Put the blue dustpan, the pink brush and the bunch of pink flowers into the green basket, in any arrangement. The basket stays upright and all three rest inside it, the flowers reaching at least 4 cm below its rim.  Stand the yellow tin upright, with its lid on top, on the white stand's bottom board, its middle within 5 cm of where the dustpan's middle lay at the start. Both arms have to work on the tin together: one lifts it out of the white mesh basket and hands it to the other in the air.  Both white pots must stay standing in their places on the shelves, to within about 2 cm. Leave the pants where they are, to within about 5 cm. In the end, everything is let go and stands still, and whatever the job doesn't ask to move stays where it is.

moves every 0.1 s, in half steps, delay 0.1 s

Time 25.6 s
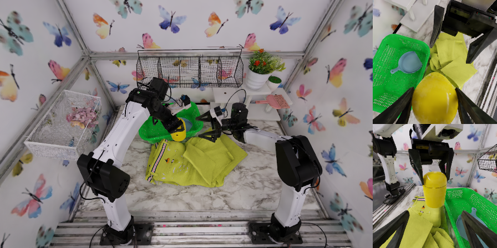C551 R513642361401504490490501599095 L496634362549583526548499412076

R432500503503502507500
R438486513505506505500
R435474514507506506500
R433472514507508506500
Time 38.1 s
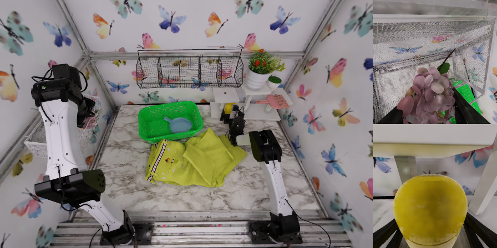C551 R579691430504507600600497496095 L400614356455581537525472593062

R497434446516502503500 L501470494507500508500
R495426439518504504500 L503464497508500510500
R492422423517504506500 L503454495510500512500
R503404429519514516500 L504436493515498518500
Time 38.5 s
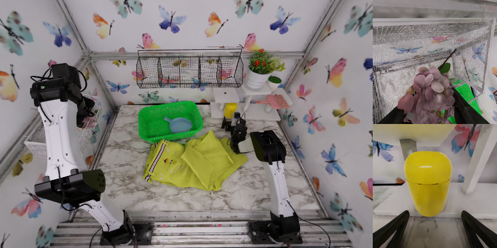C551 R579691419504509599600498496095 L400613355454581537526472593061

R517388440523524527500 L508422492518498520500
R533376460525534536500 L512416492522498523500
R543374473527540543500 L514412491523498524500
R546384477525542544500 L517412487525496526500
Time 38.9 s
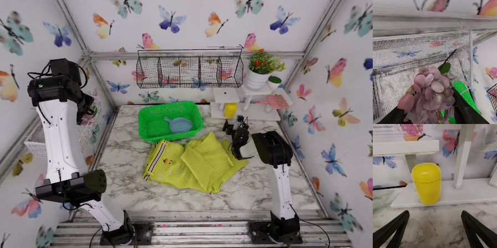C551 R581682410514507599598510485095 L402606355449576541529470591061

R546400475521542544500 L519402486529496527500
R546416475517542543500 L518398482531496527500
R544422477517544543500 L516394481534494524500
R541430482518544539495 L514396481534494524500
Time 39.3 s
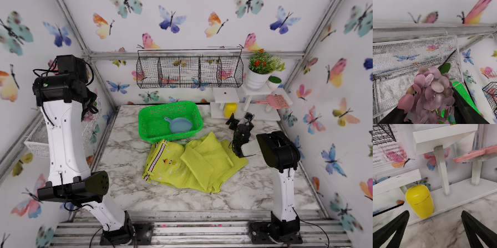C551 R587672408532504595590530468095 L405600355443568545533470589061

R538432486520546537495 L512400482534494522500
R534430493525546534490 L506424481527492516500
R531424497528548533490 L501436484524494511500
R528424502530548529490 L498440483523494507500
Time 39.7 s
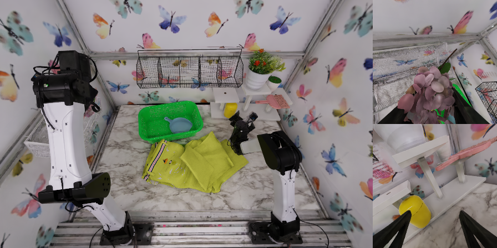C551 R591668407550505587576545454083 L407594355438562548535468588061

R526432504531550527490 L499442485523494507500
R521446505529550525490 L499446485523496505500
R520466504525550524490 L501458488518496504505
R520486502522550521490 L502464490516496503500
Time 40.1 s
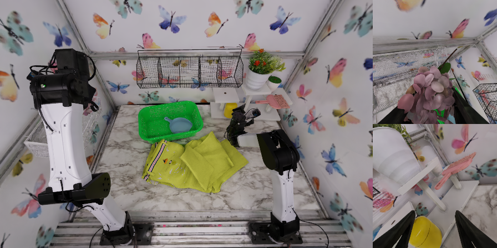C551 R594658409567498574558563448069 L407591354436559550535465587060

R518490502520548519490 L502470492514498503500
R515490497513536513490 L501482494508498502500
R511488494512532513490 L498492498
R509484496512532513490
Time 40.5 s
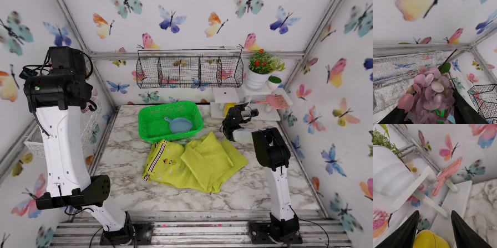C551 R596657411580498560543571445054 L407587352435555552534460585060

R506482501515532514490 L501506504
R505486503513532513490 L501506504
R506492501512532513490 L501506504
R502494498508526510490 L501506504
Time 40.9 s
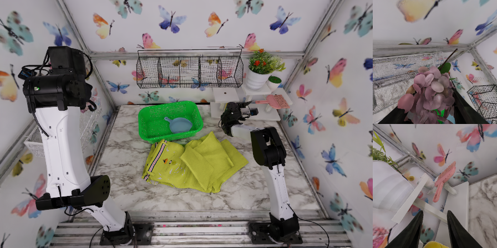C551 R598654413588499548530579447039 L407587352435555552534460585060

R501498494503518505493 L501504504
R500502492498512502500 L501504504
R497502493498508502500 L499504504
R497498497 L499506504
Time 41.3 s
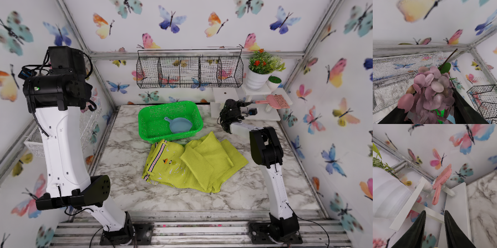C551 R598655412591500542525581446033 L407586353435555552534460585060

R494494499 L500504502
R494494499 L500504502
R496498499
hold
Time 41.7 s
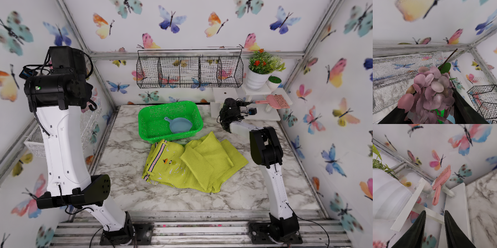C551 R598654412591501541524581446033 L407587353435555552534460585060

hold
hold
hold
R503500503506500501500 L525518508495508497490
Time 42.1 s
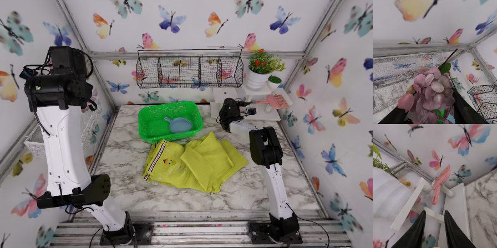C551 R598654412591501541524580445033 L407587353435555552534460585060

R507502506513500505500 L550534515489516494490
R507502506513500505500 L550538515489516494490
R507500506515500505500 L557538512490516492490
R507498506519500508500 L559538511490516492490
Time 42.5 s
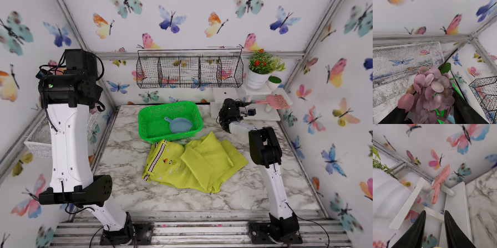C551 R598655412591501541522583449033 L414594357440561552540466585060

R509498506521500509500 L569538511490520490490
R509498506517500508500 L563534510492518490490
R513502507515500505500 L577552515487524483490
R515504507517500506500 L595570523480530477490
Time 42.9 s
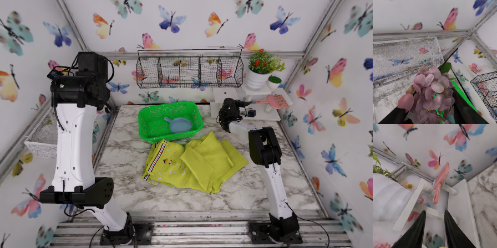C551 R597654413591501541519588456033 L418594357438558553543469585059

R517506508519500508500 L612584533475534472490
R517502508517500508500 L594578529477530474490
R516496510517500508500 L565570522479520483490
R516496510519500508500 L556562516483518486490
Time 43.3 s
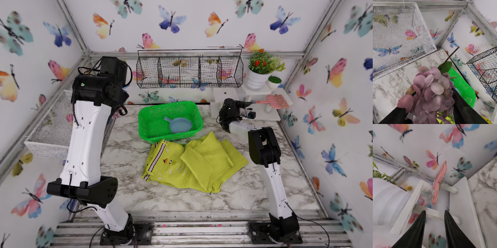C551 R598655414592501540515592463033 L433604362454570555554472579059

R516502512519500508500 L565564522482520488490
R514506509513498505500 L555550522486518489490
R514508509513498505500 L551556530486518489490
R516506510517498506500 L548564535486518489490
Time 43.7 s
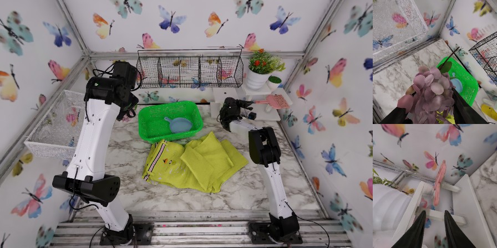C551 R599656414592501539512595470033 L441612365463576553560476577059

R516504512521498509500 L553574538484524490490
R514502511517498508500 L544558534488520491490
R514498511517498508500 L541560538488522491490
R513500513517498506500 L536562541488522491490
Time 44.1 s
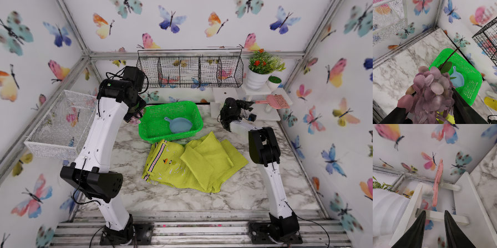C551 R600656415592501539508597479033 L446621369470582550565479573059

R515502514519498508500 L537576545484526490490
R516504512515496505500 L531564537486522491490
R520504513515496505500 L528568539486522491490
R523502517515498505500 L526568540486524491490
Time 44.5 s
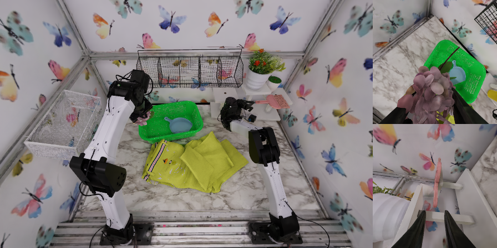C551 R601656416592501538505599486033 L452631375479586546572482567059

R526504520517498506500 L525578546486524491490
R523502517513496505500 L517566536488520491490
R523502515509496504500 L517568536488520491490
R525500518507496504500 L518568539488522491490
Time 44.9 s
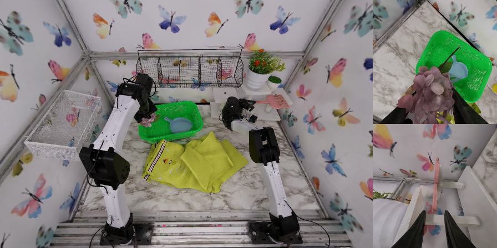C551 R604657418593501538502600494033 L455641381486590541577484561059

R526500522507496504500 L521578546486524491490
R522502519505496503500 L516562538488518491490
R527506518 L515556536492516490490
R528506521 L513552534496514491490
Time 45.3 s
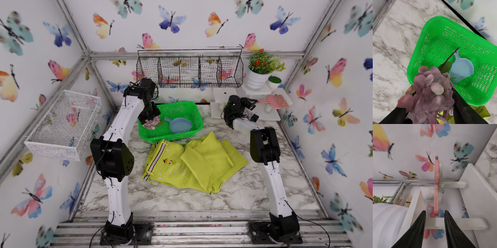C551 R607657420593501538500600498033 L457654386492594534582487556059

R530504523 L511554535498514491490
R530504521 L507572534497512493490
R527504516 L503586531497508495490
R520504513 L501576523499506496490
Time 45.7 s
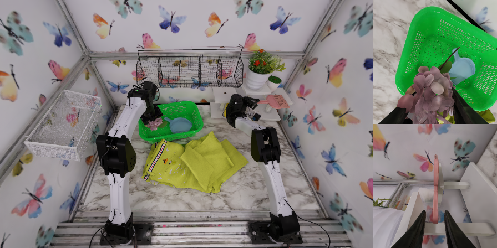C551 R611657422593501538500600498033 L459662390497595532584485552059

R516504512 L499580524
R516502512 L498582528
R514502511 L497564524
R514502509 L495560521
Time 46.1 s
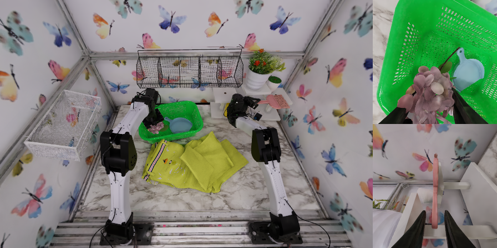C551 R612657423592501538500600498033 L459674393497595532585485551059

R511502506 L496552518
R509502506498498498493 L495536513500500498524
R509502506498498498493 L494528507498500498524
R509502506498498500486 L495520503498500498516
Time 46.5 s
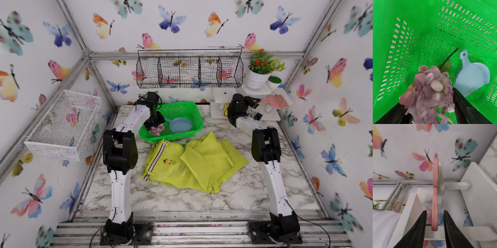C551 R612658423592501539500600498027 L460678395498594533585485550081

R505498503498498500486 L494514501
R504494501498498500487 L494514499
R500494500500498500491 L495516497
R498494500500500500493 L495514495
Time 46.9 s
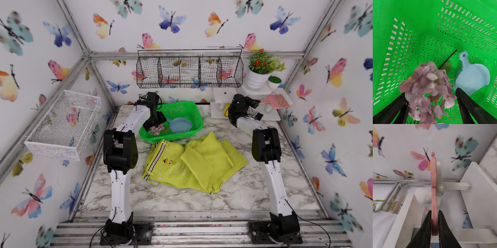C551 R613658424592501539500600498009 L459679395498594534585484550081

R498496498498500500494 L497510495
R498496498498500500495 L500506498
R498498498498500500495
R494490480 L501474496
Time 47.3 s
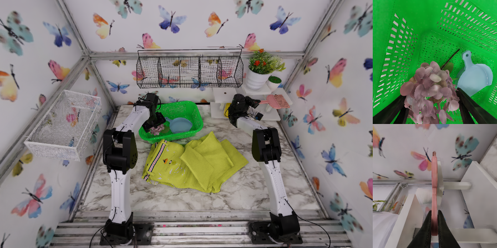C551 R613658424592501539500600498009 L459680395499595533585484550081

R488482461 L502446492
R483476445 L501418484
R484470441 L502396480
R481468445 L502396472502500500500
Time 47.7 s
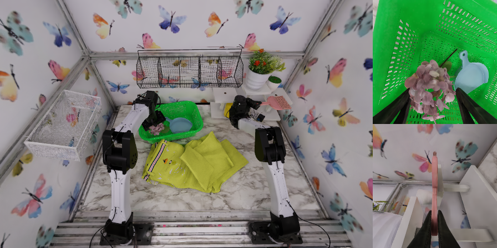C551 R613657418591502541501600494009 L459674394499595532585484550081

R478462440506504501492 L502394451506500501500
R478456434508504502492 L502390435510500500500
R480452432510504502492 L503388429514500501500
R473444435514502503492 L504392427518500500508
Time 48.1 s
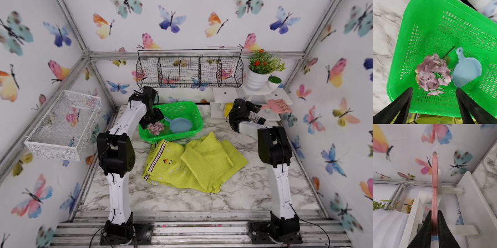C551 R610656410591503542502599490009 L458663387499594533585483550081

R469436438518498504492 L506406428520498500508
R468434442518498504492 L508420428520498502500
R467436446518496504492 L508418436522498503500
R470440452518496504492 L506418444524498501500
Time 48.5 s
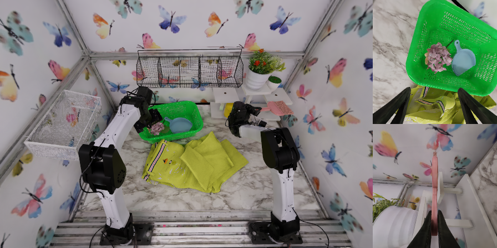C551 R605651402589502546502600491009 L458654375499592538586481548089

R475450458514496503492 L505424450522496501500
R477454464512498503492 L501434457520496500500
R486462472512500503492 L502448474516496501500
R487462475512500503492 L501456478514496501506
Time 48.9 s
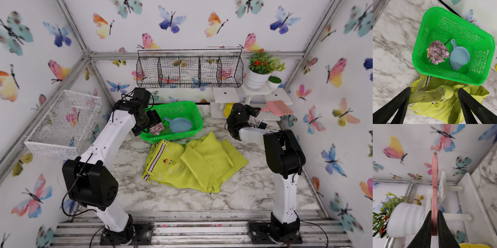C551 R602648398587502549502600492009 L459646368499590544586478547089

R487464475512500503492 L503460478512496501506
R485464474510498502492 L504460474512496501500
R485462476511498505492 L503454476514496501500
R484462478511498505492 L501454478514496501500
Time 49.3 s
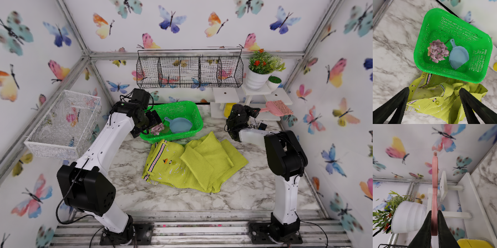C551 R600647396586502550502600492009 L459644366499589546586477546094

R486464481511498505492 L499458477512496501500
R486468481509498504492 L499462477512496501500
R488472481509498504492 L501464478510496500500
R491474484509500504492 L502466482510496500500
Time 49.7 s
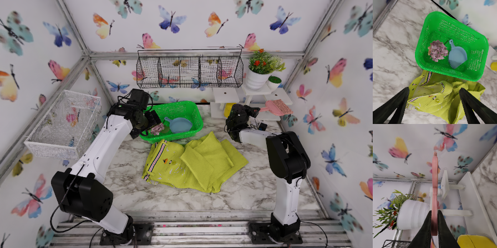C551 R599645394586502552502600492009 L459642364499588548585476546094

R493476484511500505492 L501468488510498500500
R495478487511502505492 L501472488508498502500
R495478487511502505492 L500474490508498502500
R496476489511500505492 L500474490508496502500
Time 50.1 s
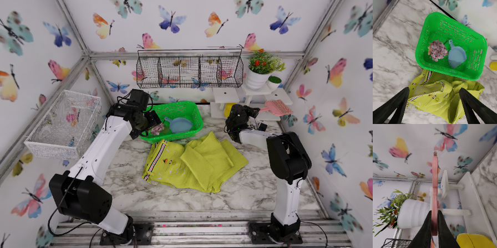C551 R598645394585502552502600492009 L459642363499587549585476546094

R496476489511500505492 L500474490508496500500
R496478489511502505492 L500476492506498499500
R497482493510502502492 L497486493
R501492496 L498496498
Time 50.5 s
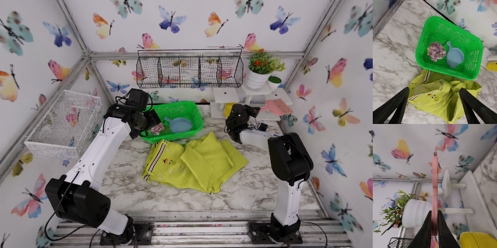C551 R598641393585501552501600497009 L459638362498585552585474546094

hold
R502504498
R502506500
R502506500
